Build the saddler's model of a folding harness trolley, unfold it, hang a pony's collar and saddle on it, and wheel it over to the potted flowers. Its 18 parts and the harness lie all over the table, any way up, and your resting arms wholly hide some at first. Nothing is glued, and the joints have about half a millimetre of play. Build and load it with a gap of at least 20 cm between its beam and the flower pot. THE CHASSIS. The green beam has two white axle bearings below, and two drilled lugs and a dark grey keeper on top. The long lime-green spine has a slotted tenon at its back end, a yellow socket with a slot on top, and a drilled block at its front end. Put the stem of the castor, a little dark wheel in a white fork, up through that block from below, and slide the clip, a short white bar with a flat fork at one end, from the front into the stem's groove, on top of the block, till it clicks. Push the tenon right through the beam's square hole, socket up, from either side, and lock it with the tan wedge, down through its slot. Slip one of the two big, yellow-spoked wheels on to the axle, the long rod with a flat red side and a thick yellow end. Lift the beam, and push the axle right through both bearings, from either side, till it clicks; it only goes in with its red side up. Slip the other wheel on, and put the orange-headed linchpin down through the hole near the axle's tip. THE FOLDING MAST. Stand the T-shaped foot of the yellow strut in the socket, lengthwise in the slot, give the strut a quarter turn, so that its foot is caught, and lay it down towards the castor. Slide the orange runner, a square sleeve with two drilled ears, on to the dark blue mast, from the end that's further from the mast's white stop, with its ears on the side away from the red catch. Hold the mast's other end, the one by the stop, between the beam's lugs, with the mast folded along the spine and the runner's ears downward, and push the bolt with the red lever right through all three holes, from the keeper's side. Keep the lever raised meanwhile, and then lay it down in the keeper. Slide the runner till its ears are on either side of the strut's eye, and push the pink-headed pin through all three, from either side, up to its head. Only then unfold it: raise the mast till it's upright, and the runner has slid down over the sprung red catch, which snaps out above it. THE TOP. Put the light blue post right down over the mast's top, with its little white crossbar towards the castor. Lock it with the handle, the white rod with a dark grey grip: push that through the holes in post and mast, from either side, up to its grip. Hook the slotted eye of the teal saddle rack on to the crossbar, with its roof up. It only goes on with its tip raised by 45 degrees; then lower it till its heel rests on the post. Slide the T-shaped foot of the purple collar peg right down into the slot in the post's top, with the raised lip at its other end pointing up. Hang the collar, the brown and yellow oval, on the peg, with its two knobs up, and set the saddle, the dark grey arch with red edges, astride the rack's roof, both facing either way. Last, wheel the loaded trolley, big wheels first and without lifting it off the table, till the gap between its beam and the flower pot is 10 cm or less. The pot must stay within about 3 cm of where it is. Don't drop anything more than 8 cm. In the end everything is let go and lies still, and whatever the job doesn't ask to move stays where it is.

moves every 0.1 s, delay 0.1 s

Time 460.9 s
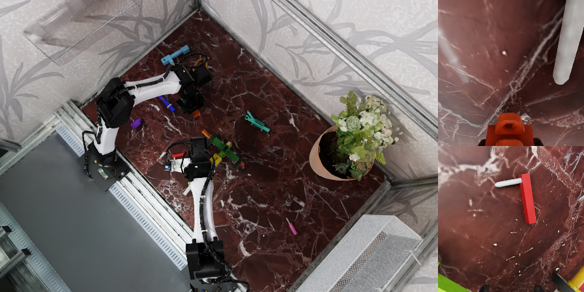C578 R477770287477594527503473596030 L477787342515597479586498552029

R536480473501517497500 L505472505506515489490
R536481472500517497500 L507474502506517489490
R536482472500517498500 L509476500506518489490
R537482471500517498500 L512477499506518488490
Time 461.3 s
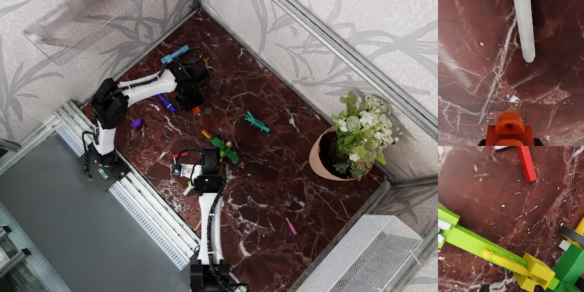C578 R488763280484593532518471594030 L478782343520596480591489540029

R537483470500517498500 L514476498507518487490
R536484471500516498500 L516475498507518486490
R535485470500516498500 L518476498508518486490
R535486470499516498500 L521477495508518486490
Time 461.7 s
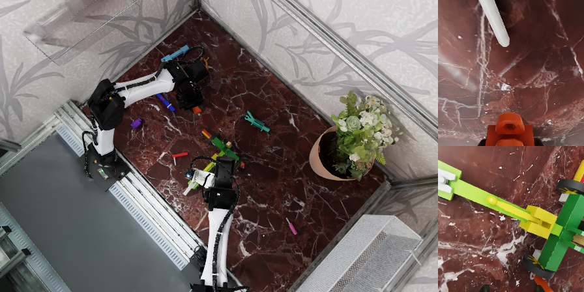C578 R500757273491593536533469589030 L479778343524595481595481526029

R534486469499516498500 L522479495508518486490
R535486469499517498500 L524479494508518486490
R535487469499517498500 L525478494509518485490
R534487469499516498500 L526477494509517485490
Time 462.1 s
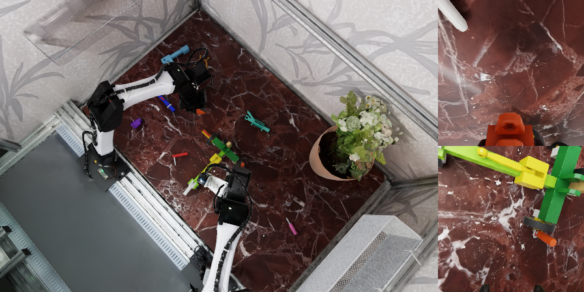C578 R511751265498593538547467582030 L483777340528594480596473511029

R533488469499516498500 L528477493509518484490
R533487469500517498500 L529477493509518484490
R531486472501516498500 L529478493509517484490
R532485472501517497500 L533477491510518483490
